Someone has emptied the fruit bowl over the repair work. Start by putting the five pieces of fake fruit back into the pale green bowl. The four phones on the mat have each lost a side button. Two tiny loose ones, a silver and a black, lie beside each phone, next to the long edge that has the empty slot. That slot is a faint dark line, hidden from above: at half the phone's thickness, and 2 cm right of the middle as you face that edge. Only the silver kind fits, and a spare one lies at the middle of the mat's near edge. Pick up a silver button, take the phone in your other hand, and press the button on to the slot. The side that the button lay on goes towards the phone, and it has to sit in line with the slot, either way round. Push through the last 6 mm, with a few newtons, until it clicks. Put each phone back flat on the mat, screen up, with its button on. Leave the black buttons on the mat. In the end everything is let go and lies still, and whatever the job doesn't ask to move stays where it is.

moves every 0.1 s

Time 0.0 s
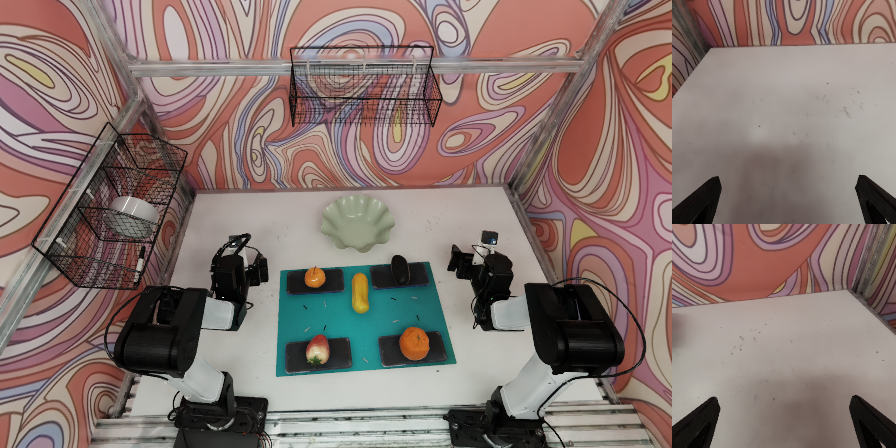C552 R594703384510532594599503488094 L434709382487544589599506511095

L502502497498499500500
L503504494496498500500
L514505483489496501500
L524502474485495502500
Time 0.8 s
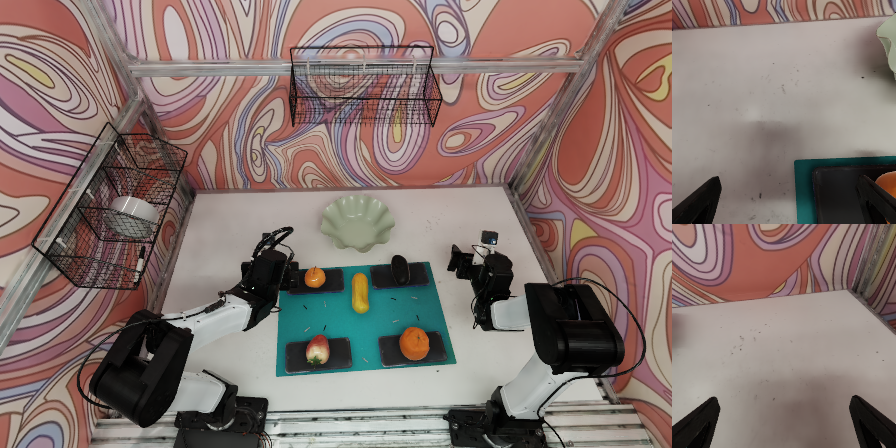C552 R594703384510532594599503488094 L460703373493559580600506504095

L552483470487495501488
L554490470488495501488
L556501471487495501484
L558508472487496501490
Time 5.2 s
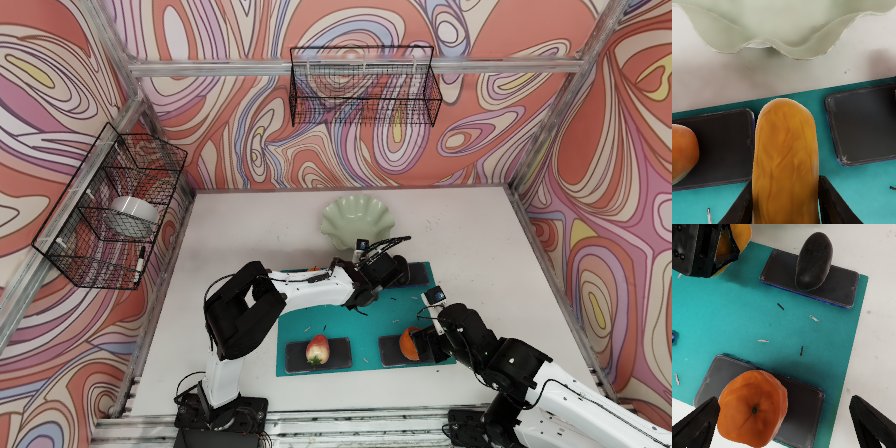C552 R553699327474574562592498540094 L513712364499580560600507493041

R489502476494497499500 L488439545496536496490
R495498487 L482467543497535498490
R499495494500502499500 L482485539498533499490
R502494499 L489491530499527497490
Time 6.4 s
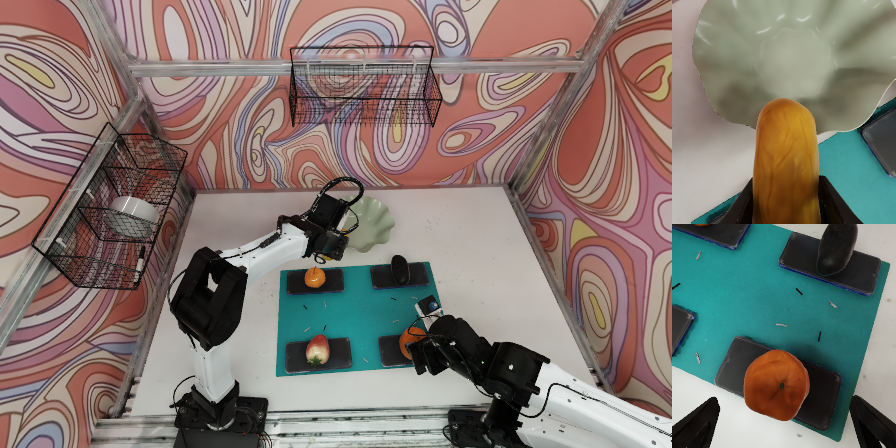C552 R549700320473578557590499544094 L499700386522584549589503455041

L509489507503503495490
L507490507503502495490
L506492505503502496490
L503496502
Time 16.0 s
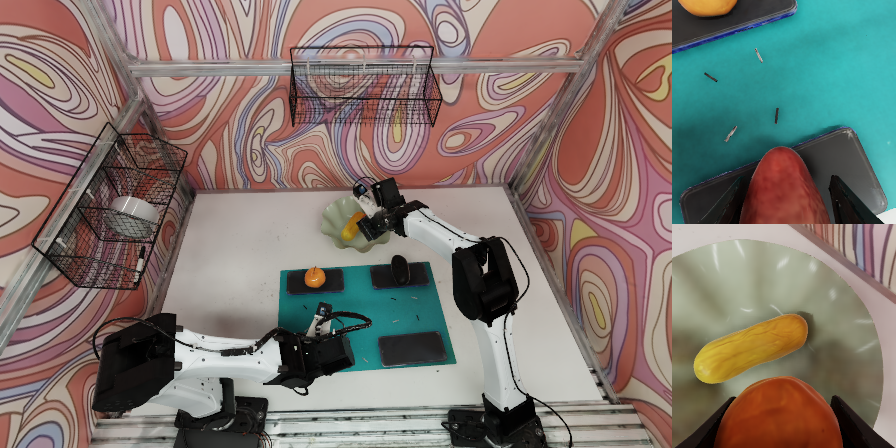C552 R524708411474579555579485559066 L490716323515581556596501473056

R497516505502497499490 L496509498498501502473
R499512501 L495509498497501502478
R500510499500499500515 L492506498497501503479
R500510497499499500515 L491503497497501504479
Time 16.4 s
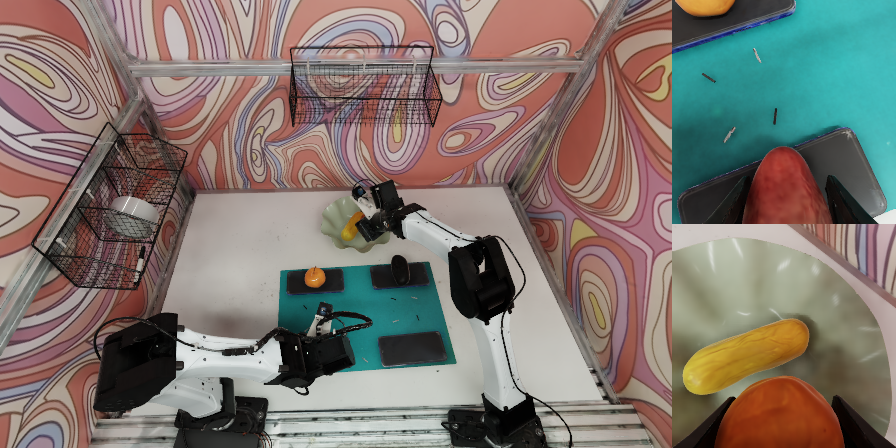C552 R524709412473578557578483560074 L490717323515581556596501473053

R501509496499499500513 L495491506497504503490
R501509495 L500480515496507502490
R502497494497499499500 L508470536496509500490
R502483493496499498500 L517466552496511497490
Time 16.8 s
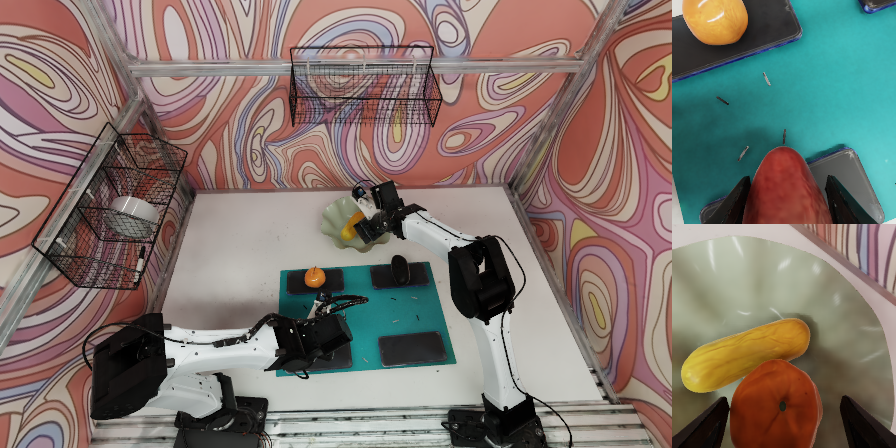C552 R524709412473578556578484560081 L490710332516583554596500472053

R509469485497507501500 L518467562497510496490
R516459477498515503500 L519471565497511496490
R528467456499526507500 L521472565498511495490
R535469444501533511500 L523470568498510494490
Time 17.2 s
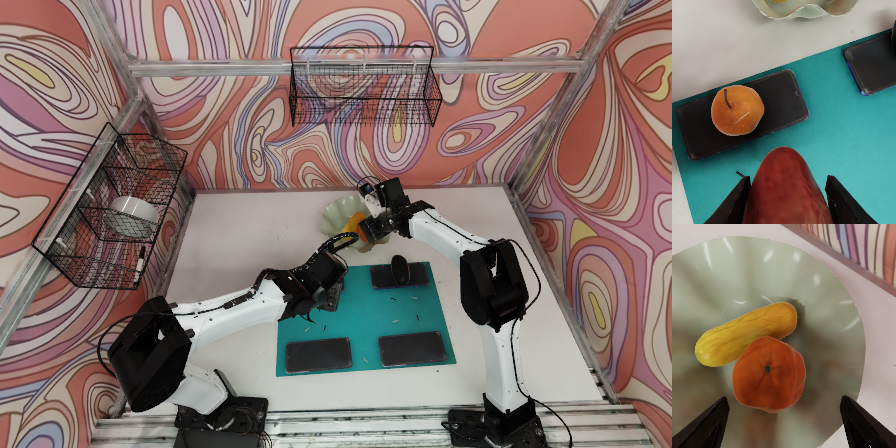C552 R528704407477580556584487553081 L493702352518584552596496472053

R538483437502535512493 L522476568499509493490
R533491441504534512493 L520483567499508494490
R528501449504530510493 L516494558499508495490
R525507455504526508500 L514498552499507495490
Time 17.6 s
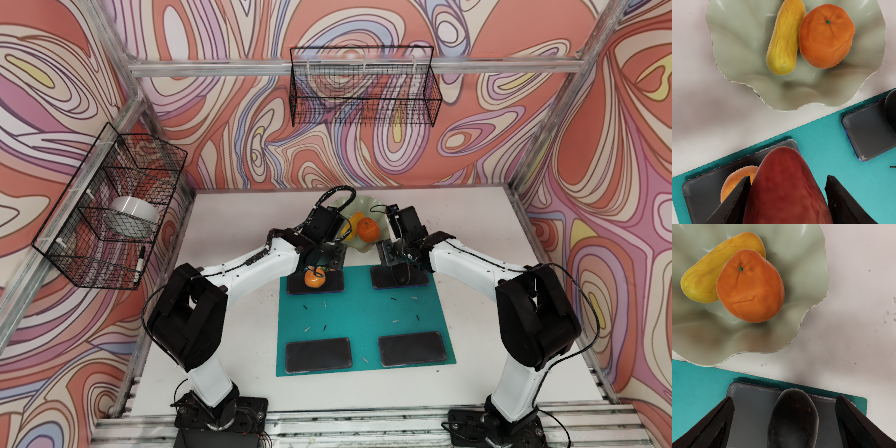C552 R541704383490580559597495523073 L497697378524583551595491470053

R519505466504520506500 L512498540499506496490
R516503473504515504500 L510495532500505496490
R510498484504510503500 L508494520501504496490
R507495490504507502500 L506495512501503497490
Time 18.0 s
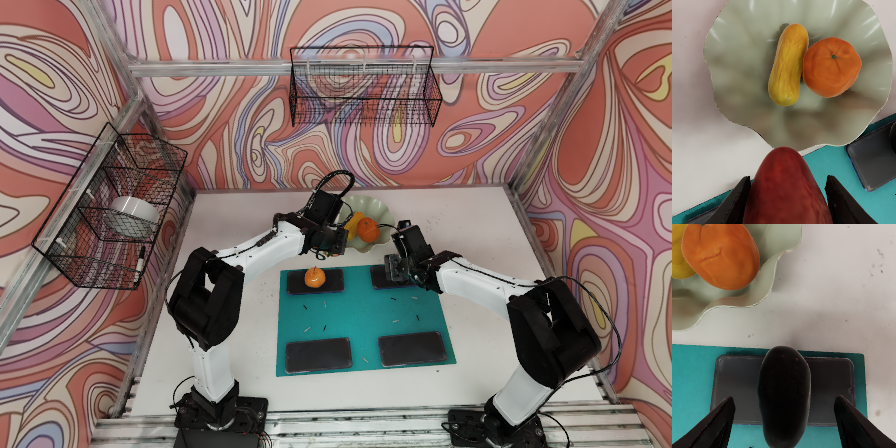C552 R545707375495580559599498510072 L499698388526583550594489468053

R504494495504505501500 L505496506501503497490
R503494496503503501500 L505495505501503497490
R503494495503503500500 L505495504501503497490
R503495495503502500500 L504495505501502497490
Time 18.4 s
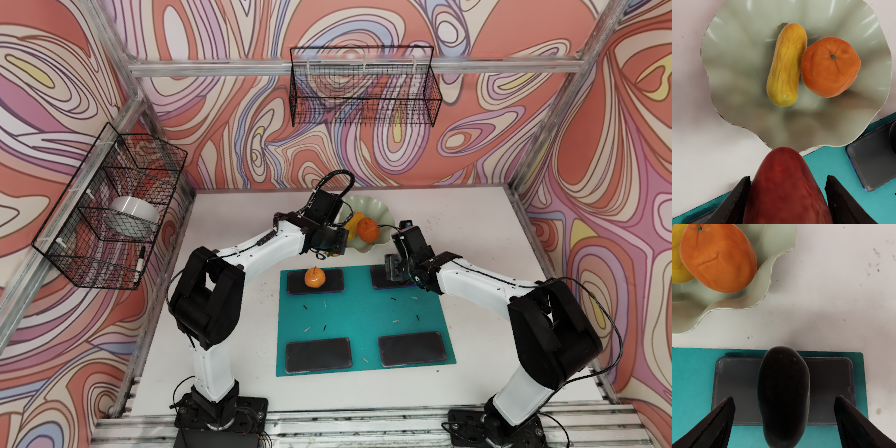C552 R545707375496580560600499508072 L499698388527583549594489468053

R503495495503502500500 L504495505501502498490
R502495497 L503495505
R501496499 L503497503
L502498501
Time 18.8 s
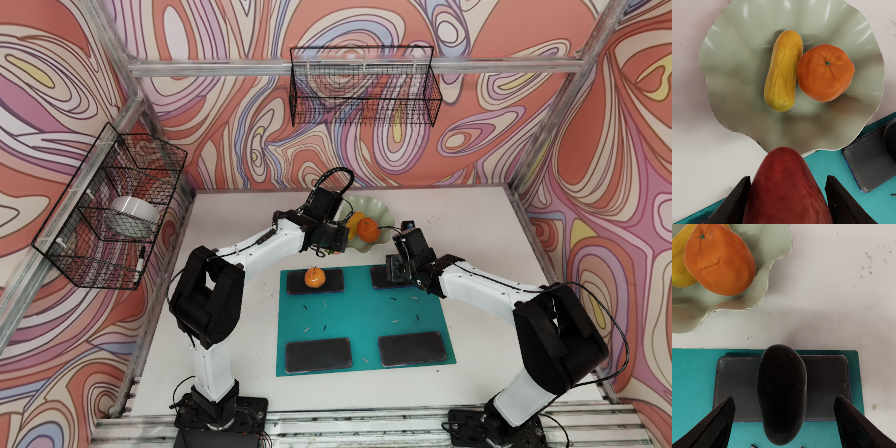C552 R546705374496578562600499507072 L500697389529582549593487466053

hold
hold
hold
hold
R498502503 L501500503
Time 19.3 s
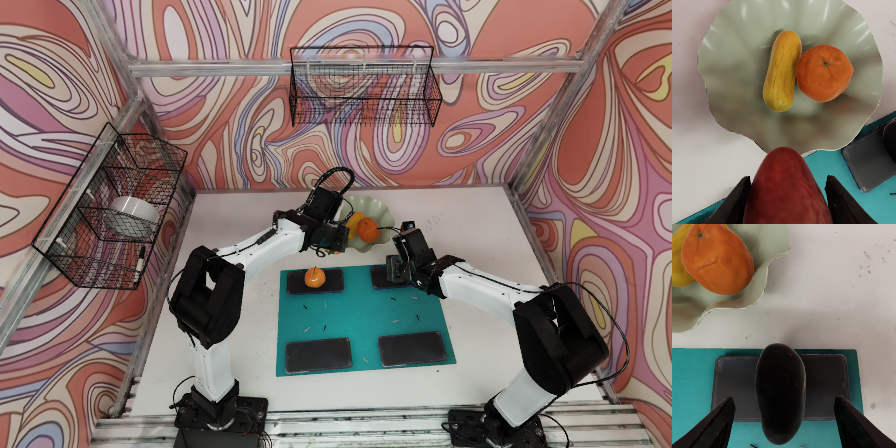C552 R546706374497578562600499507072 L500697389529582549593487466053

R496504506501499501500 L502500506
R494514511502498501500 L506501521498501500490
R493525516503498502500 L510501535496501501490
R496538513499498500500 L515503553496501500490
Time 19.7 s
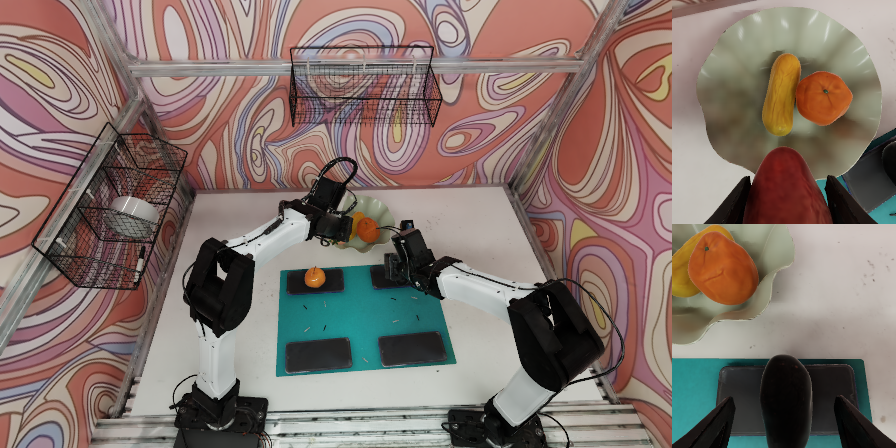C552 R544708376495576565600500507072 L504695399530581550593487466053

R498544507496498498500 L517508558496501500490
R499534504496497498500 L516516554497501500490
R501524503497498499500 L515523548498501500490
R501515502498498500460 L510528531498501500490
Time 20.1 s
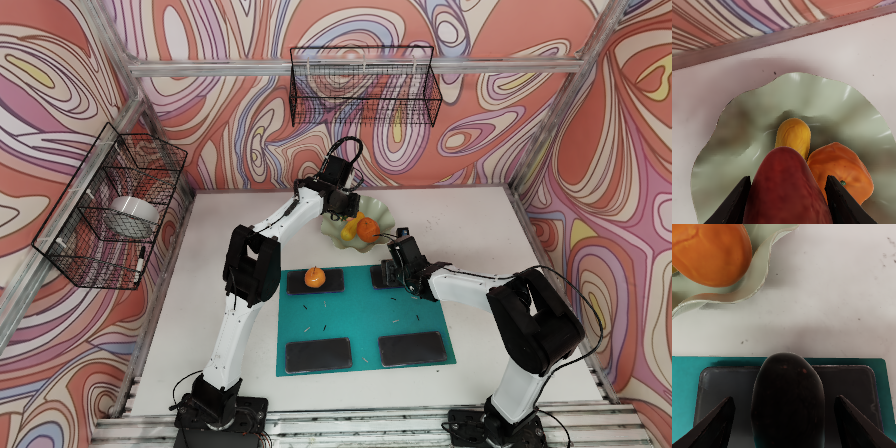C552 R544716377496577564600499507062 L510699421531580551593485466053

R501512502498498500460 L507529519
R501513501497498499470 L502525504497501501490
R501513500497498499481 L500518499
R502511498496498499481 L500509497499501500514
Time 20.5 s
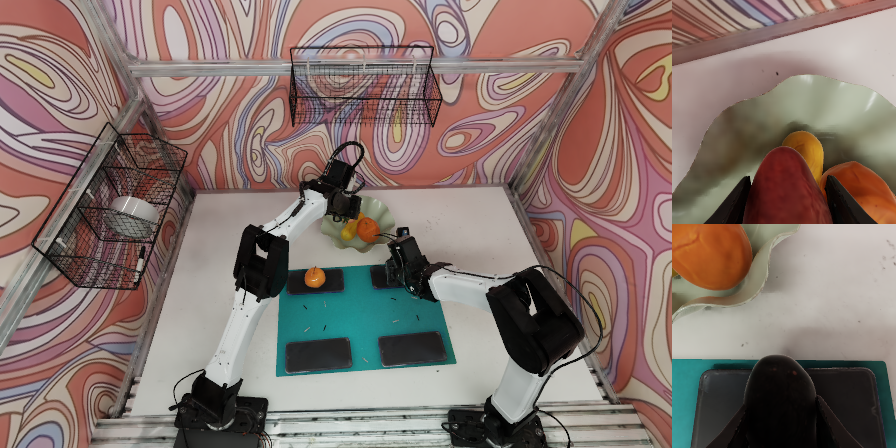C552 R544716378496576564600499507041 L511707424531581549593485466054

R503509496495498498481 L499507497499501500514
R500495493492493495490 L499503497499500500512
R498482491489488493490 L499503496
R485460502492478492490 L499491497
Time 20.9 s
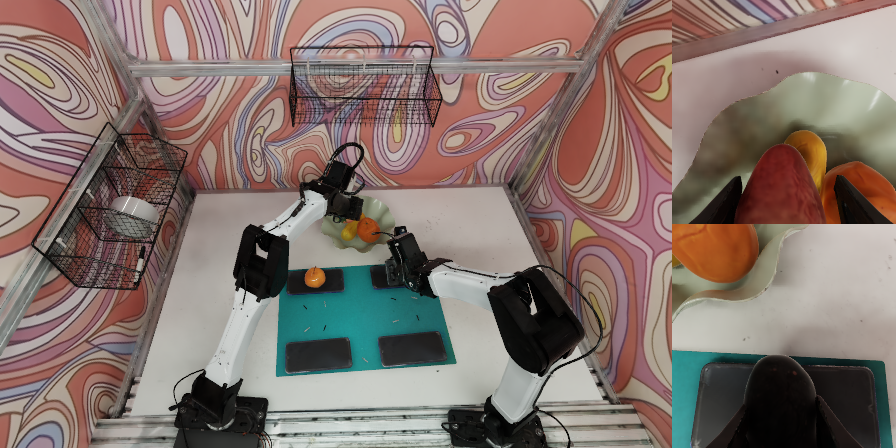C552 R543714377495580560599496513041 L511708424531581549593485466065

R474440515498471493490 L499479497
R468446522502467494490 L494468486502502501500
R468464521503466493490 L489463476504505502500
R477490513500472492490 L477476452504508504507
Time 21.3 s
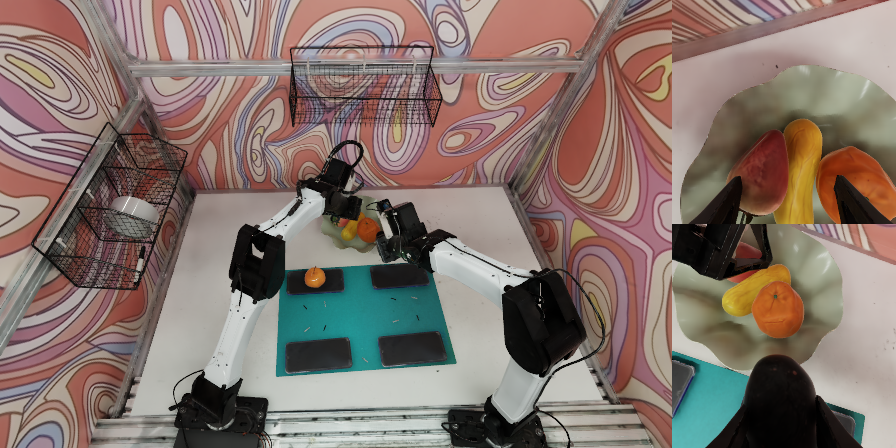C552 R534696385483576562593491536041 L509704421531582548593486465065

R482507509498478492490 L473473442508510503507
R489513505496485494490 L469475433509511503509
R493509503497490496490 L470478434510511502506
R496502503498494498490 L471486434509511503506
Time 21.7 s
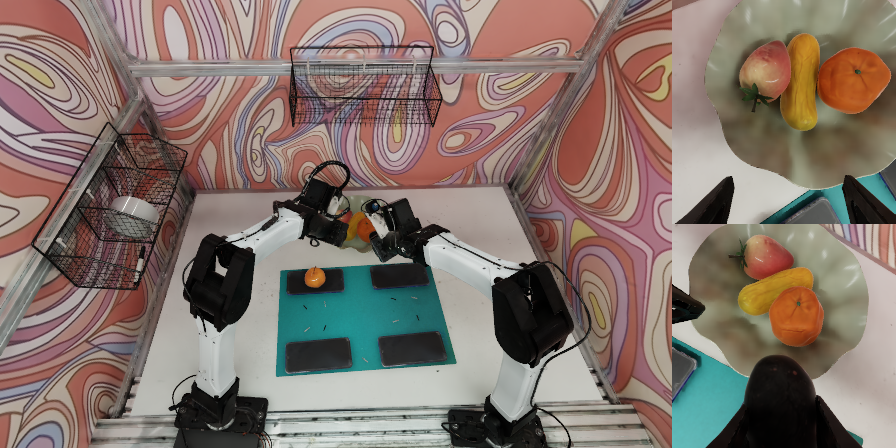C552 R530698387478578558584486552041 L495702395529584545589493455077

R497500503499496499490 L471494432507511503500
R498501502499497500490 L475497440505510503500
R498502502498497500490 L478497447505508503500
R498502502498498500490 L485496460504507502500
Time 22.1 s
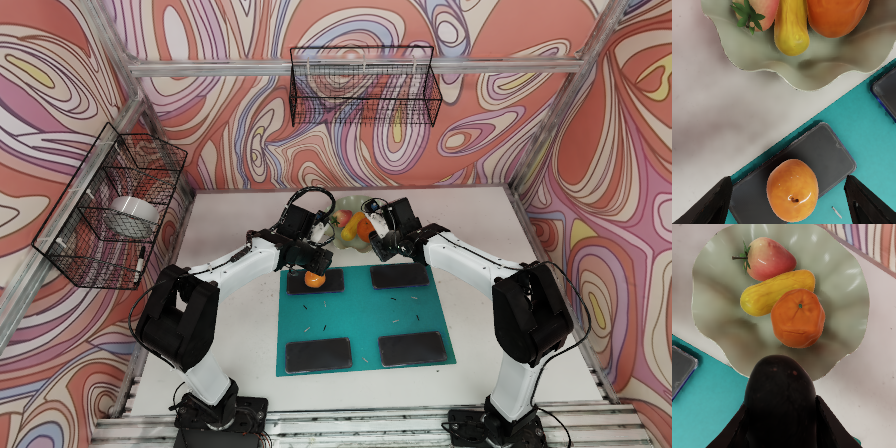C552 R530698388477578558583485553041 L485702376529584545585498448079

R498502502 L488498467503505501500
R499502500 L494499478503504500500
L497500484502503500500
L500500490
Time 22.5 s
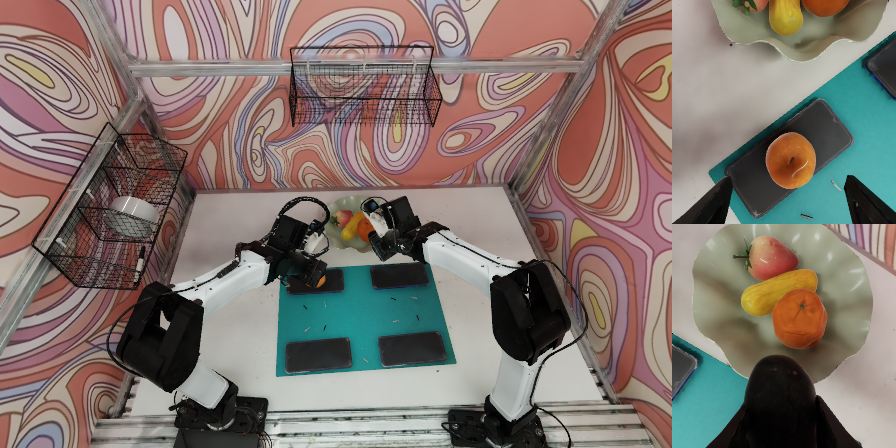C552 R530698388477579557583486554041 L483702370530584546584500446079

L502499492
L502499492
L501499492
L501499492
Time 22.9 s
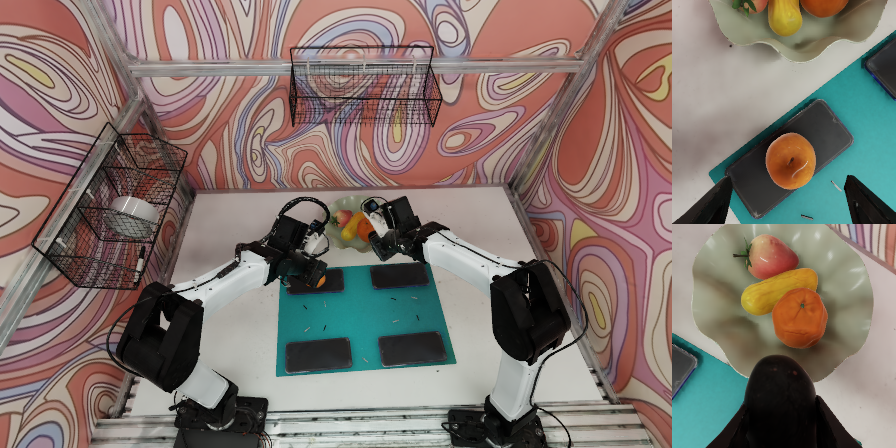C552 R530698388477579557583486554041 L483702370530584546584500445079

L501499492
L501499494
L501499497
hold
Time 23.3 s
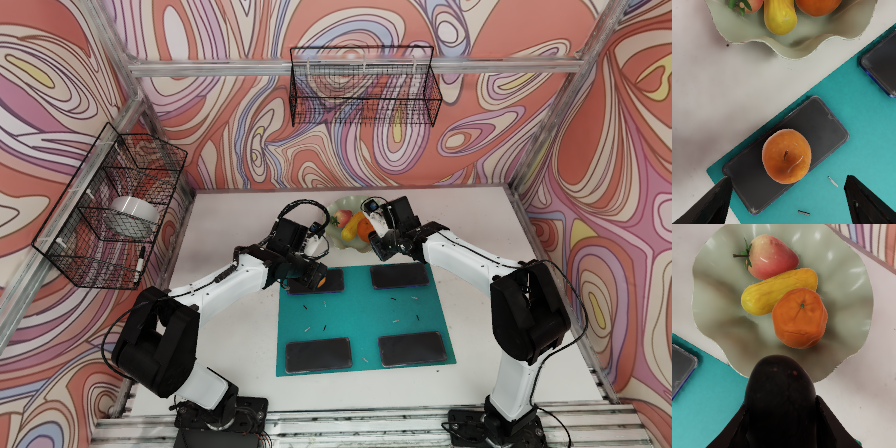C552 R530698388477579557583486554041 L483701369531583546583500444079

hold
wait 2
R498500503
R496500505499499500490
R485500516498497499490
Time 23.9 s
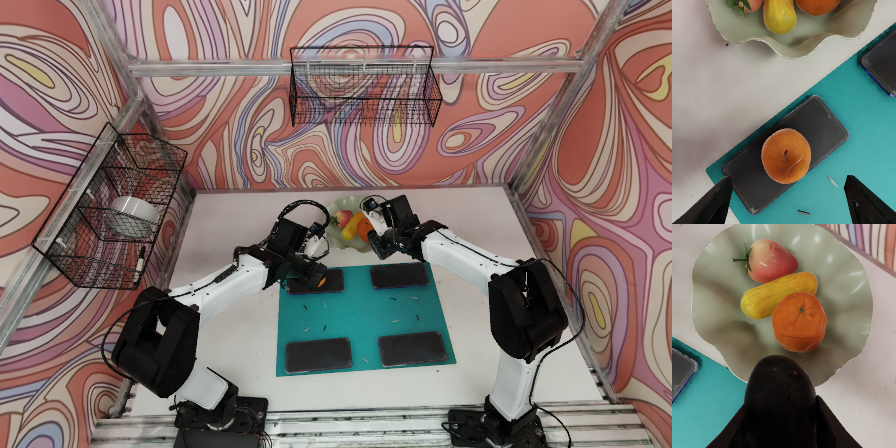C552 R529698390476579557583486554041 L483701369531583546583500444079

R475501525497496497490
R463503539499495498490
R456508544501494498490
R459519536500494498490 L502502503
